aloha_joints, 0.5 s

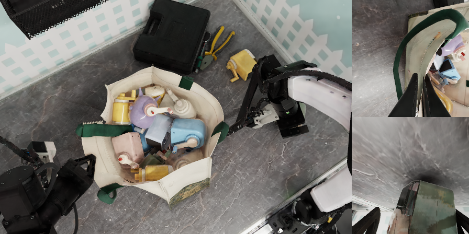R joints -13 100 58 -57 25 -78, 224 -427 48, -25 -38 -89, 91 -40 -9, 94. L joints -20 87 62 -17 26 -42, 371 95 187, 48 -62 -62, -1 -71 71, 5. Camera 160 1 820, 29 -18 -94, -53 -85 0
[-0.357, 1.523, 1.077, -0.301, 0.459, -0.727, 0.05, -0.226, 1.739, 1.004, -1.000, 0.445, -1.369, 0.99]

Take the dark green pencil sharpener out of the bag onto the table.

[-0.357, 1.523, 1.077, -0.301, 0.459, -0.727, 0.00, -0.223, 1.732, 1.017, -1.030, 0.440, -1.365, 1.00]
